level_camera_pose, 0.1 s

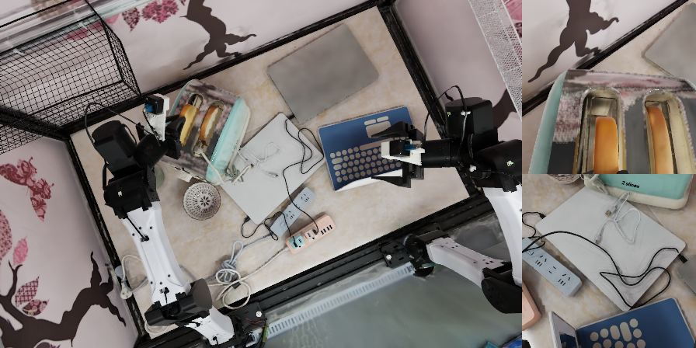R 266 678 86, -76 65 2, 4 2 100, 93. L -199 713 181, 37 57 73, 92 -13 -36, 11. Camera 959, 0 100 7, 100 0 0
R566669272424565502504502600093 L450678295537557573592487464011

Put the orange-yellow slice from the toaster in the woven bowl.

R566669272424564502504502600092 L450668294536551579593493463000
